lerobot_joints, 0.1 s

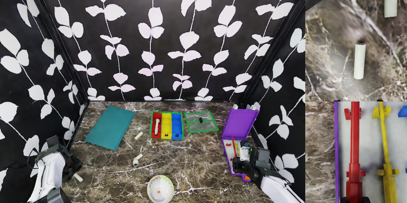R joints -14 63 24 -15 -4 -6, 266 -358 60, 58 -8 -81, -12 -99 1, 14. L joints 33 75 50 -57 -4 -26, 189 441 94, 7 14 -99, 86 -51 -1, 35. Camera -60 57 836, 70 2 -72, 2 -100 -1
{"right_j1.pos": -13.6, "right_j2.pos": 63.4, "right_j3.pos": 24.4, "right_j4.pos": -15.3, "right_j5.pos": -4.0, "right_j6.pos": -6.5, "right_grip.pos": 15, "left_j1.pos": 32.8, "left_j2.pos": 74.9, "left_j3.pos": 50.1, "left_j4.pos": -56.6, "left_j5.pos": -4.2, "left_j6.pos": -25.6, "left_grip.pos": 38}

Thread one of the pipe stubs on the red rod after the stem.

{"right_j1.pos": -17.7, "right_j2.pos": 67.4, "right_j3.pos": 21.8, "right_j4.pos": -7.5, "right_j5.pos": -9.4, "right_j6.pos": -12.3, "right_grip.pos": 0, "left_j1.pos": 32.8, "left_j2.pos": 74.9, "left_j3.pos": 50.1, "left_j4.pos": -56.6, "left_j5.pos": -4.2, "left_j6.pos": -25.6, "left_grip.pos": 39}
